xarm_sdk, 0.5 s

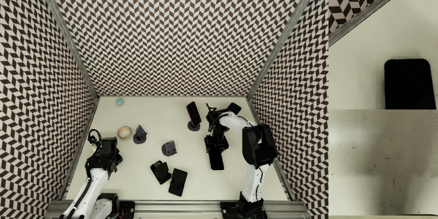R 284 -215 48, -31 0 -95, 0 -100 0, 71. L 242 392 112, 53 54 -66, 71 -71 -1, 93. Camera -112 63 905, 63 0 -78, 0 -100 0
right.set_servo_cartesian([284.2, -215.4, 48.4, 179.8, 18.0, -0.3])
right.set_gripper_position(643)
left.set_servo_cartesian([241.8, 391.5, 112.4, -179.2, -48.7, 44.5])
left.set_gripper_position(840)

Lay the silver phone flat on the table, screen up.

right.set_servo_cartesian([276.8, -215.7, 51.0, 179.8, 19.9, -0.4])
right.set_gripper_position(514)
left.set_servo_cartesian([241.8, 391.5, 112.5, -179.2, -48.7, 44.5])
left.set_gripper_position(847)
